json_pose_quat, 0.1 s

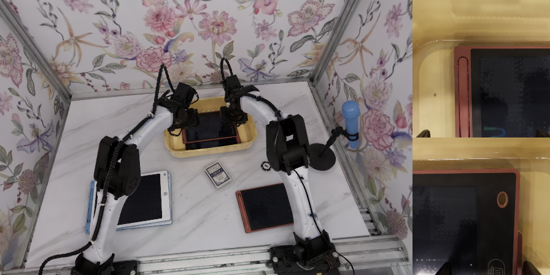R 523 -145 27, 29 9 -95, 3 -100 -9, 50. L 511 37 60, 46 -10 -88, 3 -99 13, 77. Camera -84 -14 847, 55 -3 -84, -8 -100 -2
{"right": {"position": [0.523, -0.145, 0.027], "rotation": [0.046, -0.988, -0.009, -0.149], "gripper": 0.050}, "left": {"position": [0.511, 0.037, 0.060], "rotation": [0.058, 0.970, 0.032, 0.233], "gripper": 0.077}}

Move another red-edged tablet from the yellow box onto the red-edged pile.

{"right": {"position": [0.524, -0.147, 0.021], "rotation": [0.044, -0.988, -0.009, -0.148]}}
